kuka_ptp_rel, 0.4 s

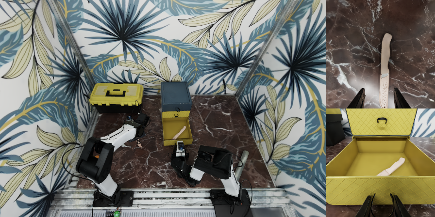R joints 65 120 29 66 62 22, 280 -50 40, 98 4 -20, 4 -100 1, 31. L joints -24 95 59 -38 -23 -48, 338 224 67, 37 24 -90, 46 -89 -5, 41. Camera -105 59 902, 62 -2 -78, -1 -100 1

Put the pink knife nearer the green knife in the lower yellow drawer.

R: GRIP(23.6)
L: PTP_REL {A1 3.10, A2 6.79, A3 -0.32, A4 8.11, A5 0.72, A6 2.99}
L: GRIP(42.5)
